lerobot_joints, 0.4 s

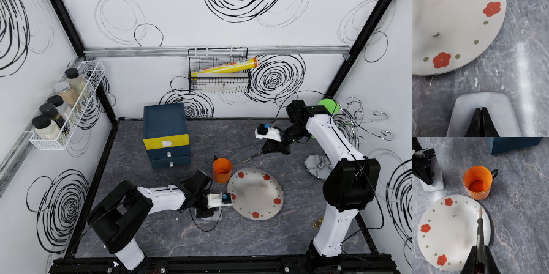R joints 4 112 106 -78 -36 -80, 381 -173 208, 4 59 -80, 100 -8 -1, 9. L joints -42 95 41 -8 24 44, 212 23 38, 5 -60 -80, -100 1 -7, 5. Camera -119 74 886, 64 -1 -77, -1 -100 1
{"right_j1.pos": 4.2, "right_j2.pos": 111.8, "right_j3.pos": 105.8, "right_j4.pos": -78.2, "right_j5.pos": -36.2, "right_j6.pos": -79.6, "right_grip.pos": 10, "left_j1.pos": -42.2, "left_j2.pos": 94.8, "left_j3.pos": 41.4, "left_j4.pos": -8.4, "left_j5.pos": 23.9, "left_j6.pos": 43.8, "left_grip.pos": 5}

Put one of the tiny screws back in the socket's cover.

{"right_j1.pos": 4.2, "right_j2.pos": 111.8, "right_j3.pos": 105.8, "right_j4.pos": -78.2, "right_j5.pos": -36.2, "right_j6.pos": -79.6, "right_grip.pos": 0, "left_j1.pos": -42.1, "left_j2.pos": 95.5, "left_j3.pos": 41.5, "left_j4.pos": -7.3, "left_j5.pos": 24.0, "left_j6.pos": 44.1, "left_grip.pos": 2}
